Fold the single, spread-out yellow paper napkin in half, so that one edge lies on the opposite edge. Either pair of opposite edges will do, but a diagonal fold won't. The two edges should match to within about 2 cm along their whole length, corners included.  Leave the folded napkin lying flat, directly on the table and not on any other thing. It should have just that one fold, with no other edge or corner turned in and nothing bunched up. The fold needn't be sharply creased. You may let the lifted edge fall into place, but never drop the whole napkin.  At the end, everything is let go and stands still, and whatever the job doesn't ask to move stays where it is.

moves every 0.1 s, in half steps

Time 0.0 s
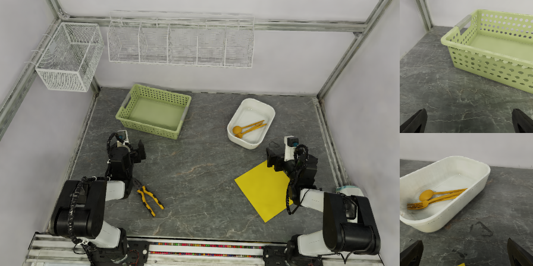C559 R583717366480535591598502521091 L428720370485538591599502515092

R509502484479494492488
R517504467459486483488
R522498456446480477483
R520500449438476475488
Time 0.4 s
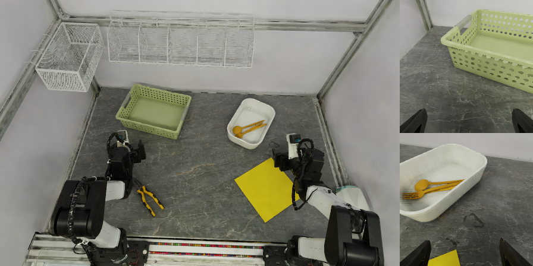C559 R587714364481549585597497524072 L428720370485538591599502515092

R512530433426472476482
R510552418415472477488
R512550412415472477483
R516550411416474475488
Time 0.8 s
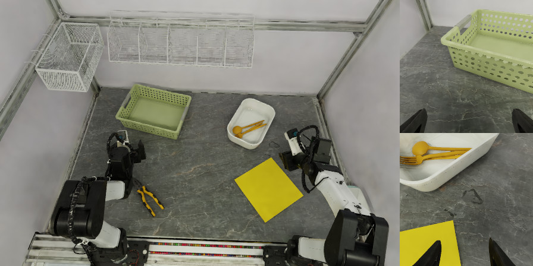C559 R589716358481576562593494537049 L428720370485538591599502515092

R518552410416474475485
R521550408416476475490
R522546411416476473495
R520544412418476474500
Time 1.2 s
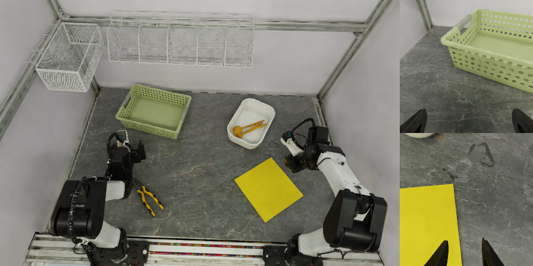C559 R594723350488595528588497548037 L428720370485538591599502515092

R511530428439480481500
R503516443459486489500
R499502456476492496500
R498496470484496498500
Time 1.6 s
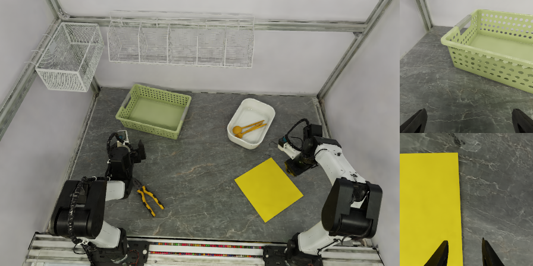C559 R596726345494599511585500553037 L428720370485538591599502515092

R495494480489496501500
R494494484491498502500
R494496486491498502500
R495498488494498500500
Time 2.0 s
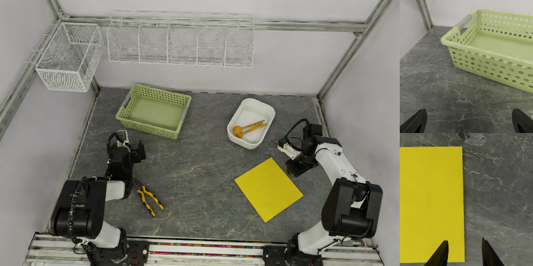C559 R595725343494600508584501554037 L428720370485538591599502515092

R496500493
R499502496
hold
hold
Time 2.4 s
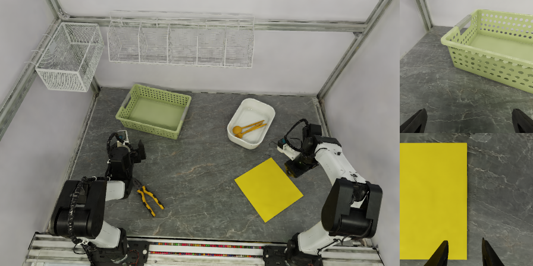C559 R595725342493600506584502554037 L428720370485538591599502515092

hold
R497522503
R493536504
R491542504
R492546500
R496540501
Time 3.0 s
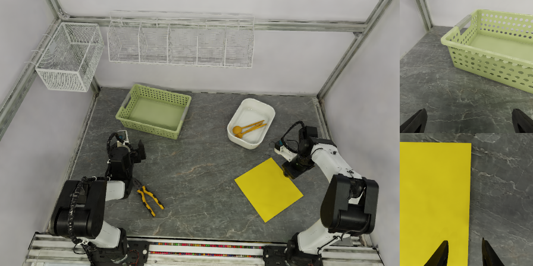C559 R594730343493600505583503555037 L428720370485538591599502515092

R498538501
R498534501
R498530499
R498526499
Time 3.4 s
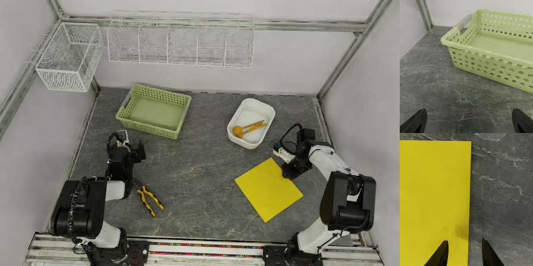C559 R594734343494600506583502555037 L428720370485538591599502515092

R499526498
R499526498
R497524495
R497520495
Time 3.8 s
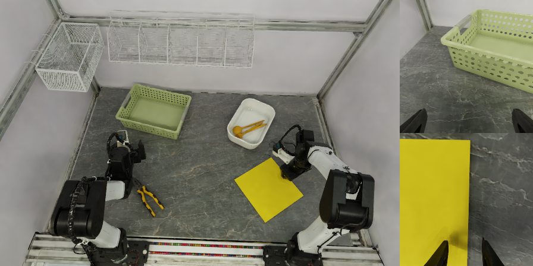C559 R594736343494600506583502555037 L428720370485538591599502515092

R497514495
R497512495499504502489
R498512493499504502489
R498512493499504502494
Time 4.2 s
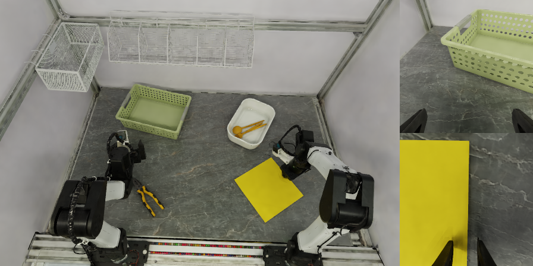C559 R594737343494600507583502555026 L428720370485538591599502515092

R498510493
R499504498
hold
R499502498499502502474
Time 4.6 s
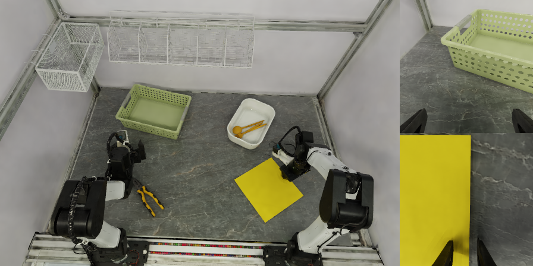C559 R594738343494600506584502554026 L428720370485538591599502515092

R499502498499502502474
R501502498498500499491
R501502496498500499492
R501502496498500499492
